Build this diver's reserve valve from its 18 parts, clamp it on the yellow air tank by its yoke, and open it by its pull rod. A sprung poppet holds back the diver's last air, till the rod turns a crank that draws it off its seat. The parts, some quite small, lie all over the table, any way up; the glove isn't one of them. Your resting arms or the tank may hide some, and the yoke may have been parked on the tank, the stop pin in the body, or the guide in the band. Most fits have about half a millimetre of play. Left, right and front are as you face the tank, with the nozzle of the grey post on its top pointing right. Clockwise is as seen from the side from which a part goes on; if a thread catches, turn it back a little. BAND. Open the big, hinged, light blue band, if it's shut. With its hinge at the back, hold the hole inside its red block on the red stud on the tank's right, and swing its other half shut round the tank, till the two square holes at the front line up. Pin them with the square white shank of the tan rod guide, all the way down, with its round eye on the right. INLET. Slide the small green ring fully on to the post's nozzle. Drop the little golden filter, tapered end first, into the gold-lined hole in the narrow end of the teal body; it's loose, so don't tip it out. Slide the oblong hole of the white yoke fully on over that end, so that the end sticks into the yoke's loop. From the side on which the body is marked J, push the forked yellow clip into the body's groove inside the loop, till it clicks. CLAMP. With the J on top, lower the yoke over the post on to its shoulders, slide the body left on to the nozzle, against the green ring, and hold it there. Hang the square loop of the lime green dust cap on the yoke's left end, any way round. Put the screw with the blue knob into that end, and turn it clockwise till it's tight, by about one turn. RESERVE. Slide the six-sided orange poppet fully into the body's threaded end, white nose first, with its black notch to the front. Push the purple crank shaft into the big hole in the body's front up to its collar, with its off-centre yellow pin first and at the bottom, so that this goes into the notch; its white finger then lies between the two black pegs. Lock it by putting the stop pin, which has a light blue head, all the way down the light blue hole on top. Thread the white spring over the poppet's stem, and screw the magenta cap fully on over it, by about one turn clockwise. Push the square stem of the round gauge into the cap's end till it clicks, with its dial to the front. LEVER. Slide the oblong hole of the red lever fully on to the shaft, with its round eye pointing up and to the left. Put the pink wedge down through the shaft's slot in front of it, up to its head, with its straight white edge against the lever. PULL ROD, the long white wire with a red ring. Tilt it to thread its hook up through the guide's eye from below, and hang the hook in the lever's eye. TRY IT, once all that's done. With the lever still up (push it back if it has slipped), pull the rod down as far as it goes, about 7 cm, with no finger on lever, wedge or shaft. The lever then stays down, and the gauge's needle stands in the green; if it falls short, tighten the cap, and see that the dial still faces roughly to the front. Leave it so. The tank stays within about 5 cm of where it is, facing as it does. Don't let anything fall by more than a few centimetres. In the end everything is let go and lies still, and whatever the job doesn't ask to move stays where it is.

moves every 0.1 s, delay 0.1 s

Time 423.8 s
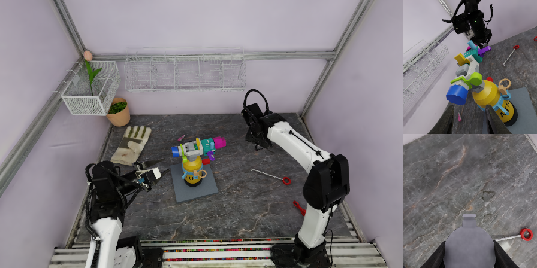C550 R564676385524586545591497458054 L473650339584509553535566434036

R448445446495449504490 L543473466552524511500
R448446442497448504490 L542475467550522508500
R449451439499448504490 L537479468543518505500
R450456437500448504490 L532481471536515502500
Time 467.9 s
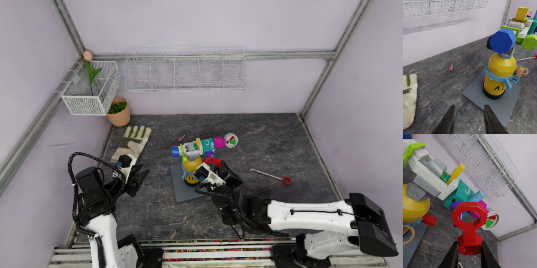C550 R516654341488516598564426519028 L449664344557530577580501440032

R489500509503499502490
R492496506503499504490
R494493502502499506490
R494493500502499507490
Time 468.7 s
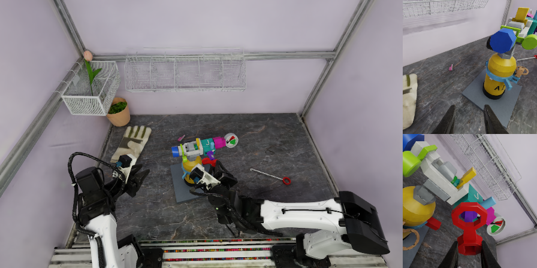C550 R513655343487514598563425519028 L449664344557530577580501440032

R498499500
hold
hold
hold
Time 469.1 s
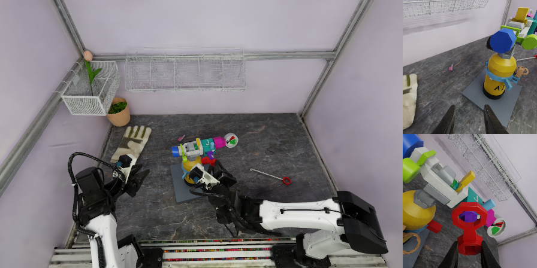C550 R512655343487513598564426519028 L449664344557530577580501440032

hold
hold
R499501501501501500490
R498502503503502499490
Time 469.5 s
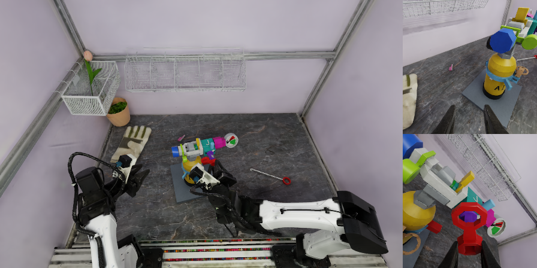C550 R512654343487513598565426519028 L449664344557530577580501440032

R498503502502502499490
R500502502
R503500500
R503499500
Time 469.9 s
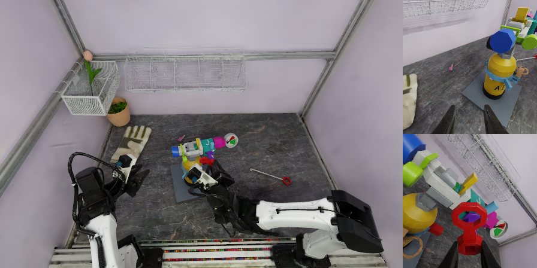C550 R510655343487512598565426518028 L449664344557530577580501440032

R503500500
R503500501
R503500500
R502501500
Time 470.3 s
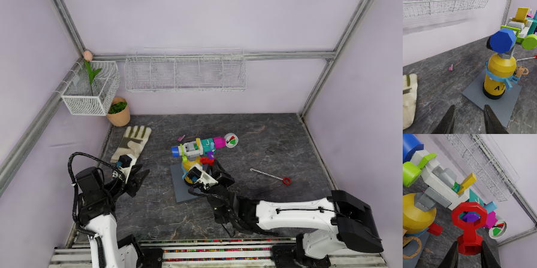C550 R511655343488511599565426517028 L449664344557530577580501440032

hold
hold
hold
R501502503
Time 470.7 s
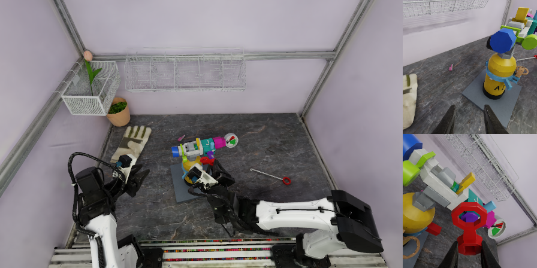C550 R511655343488511599565426516028 L449664344557530577580501440032

R501502506500501500490
R500501505
R498501505
R497502505
R496501507
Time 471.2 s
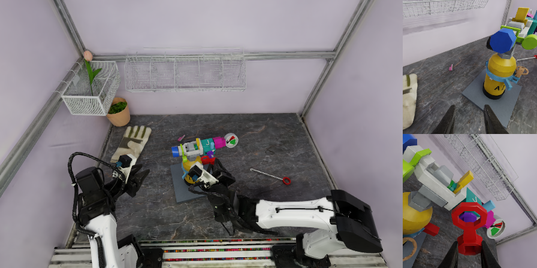C550 R512655345490511599565426515028 L449664344557530577580501440032

R495500509
R496500509
R496500511
R497500512
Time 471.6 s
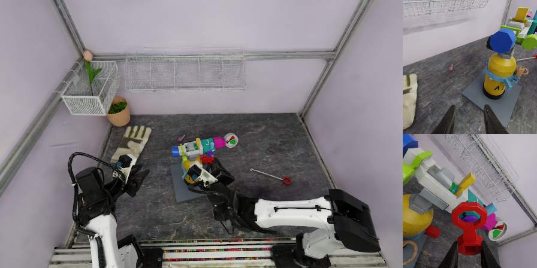C550 R511655346488511599566426516028 L449664344557530577580501440032

R497500511
R497500511
R497500512
R497500511
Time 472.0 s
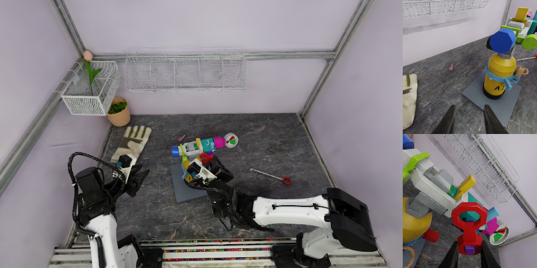C550 R510655348488511599566426516028 L449664344557530577580501440032

R497500512
R497500512
R497500511
R498500508
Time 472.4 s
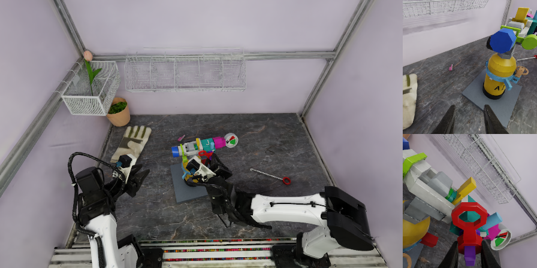C550 R509655351488511599566426516028 L449664344557530577580501440032

R498500506
R499500505
R499500505
R499500504
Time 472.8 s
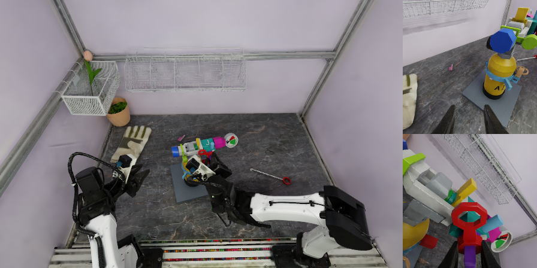C550 R509655351488511599566426516028 L449664344557530577580501440032

R499500504
R499500503
R499500503
R499500503
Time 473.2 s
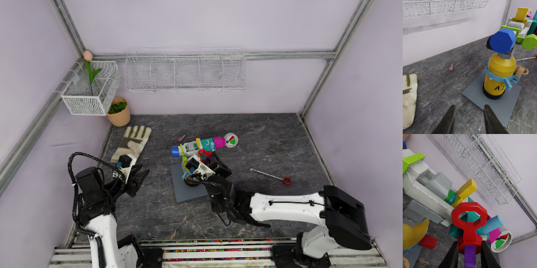C550 R509655352489511599565426516028 L449664344557530577580501440032

R499500503 L499494514499500500510
R499500503 L498488527497501500510
R499500503500500501518 L497488551493500500506
R499500503500500501518 L495490569491499502500
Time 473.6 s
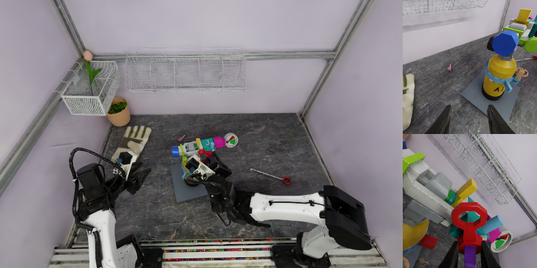C550 R509655352489511599565426516028 L449664348559532574579497438041

R504505488499501498516 L498506580488498504500
R507507469499500496500 L501519583486497506500
R502511457496494494500 L506536575484497509500
R500513453493489493500 L510548568482497511500
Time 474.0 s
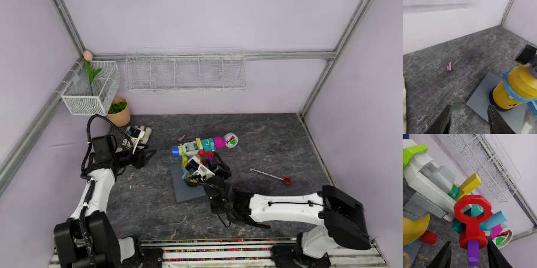C550 R510657349490513599562424516045 L451670371563545564576485436042

R500522460487482490483 L511562556479497515500
R501535465481476486483 L512572548477498519500
R507548465471472483491 L511579536474498523500
R510556462463470481500 L510583527472498527500
